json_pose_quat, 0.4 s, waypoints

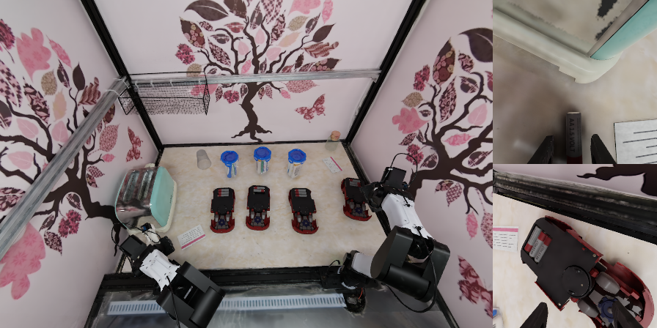R 271 -457 131, 50 -28 -82, -85 -33 -40, 55. L 148 402 21, 58 10 -81, 45 -86 22, 34. Camera -150 49 860, 65 0 -76, -3 -100 -3
{"right": {"position": [0.271, -0.457, 0.131], "rotation": [0.043, -0.760, 0.578, -0.294], "gripper": 0.055}, "left": {"position": [0.148, 0.402, 0.021], "rotation": [0.032, 0.916, 0.258, 0.305], "gripper": 0.034}}

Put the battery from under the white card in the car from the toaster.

{"right": {"rotation": [0.043, -0.761, 0.577, -0.294]}, "left": {"rotation": [0.032, 0.916, 0.260, 0.305], "gripper": 0.025}}
